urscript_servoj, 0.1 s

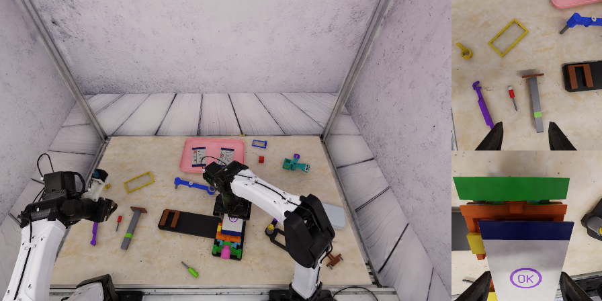R joints 43 103 85 -76 2 53, 241 -92 122, 0 -6 -100, -18 -98 6, 68. L joints 16 58 55 -58 16 26, 248 323 193, 54 -15 -83, -26 -97 0, 44. Camera -133 -67 892, 66 0 -75, 0 -100 0
servoj([0.7592, 1.7916, 1.4879, -1.3262, 0.0268, 0.9208]) # right
rq_move(62) # right
servoj([0.2790, 1.0045, 0.9602, -1.0115, 0.2862, 0.4514]) # left
rq_move(129) # left

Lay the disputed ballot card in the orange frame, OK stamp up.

servoj([0.7590, 1.8075, 1.4861, -1.3215, 0.0217, 0.9125]) # right
rq_move(65) # right
rq_move(130) # left
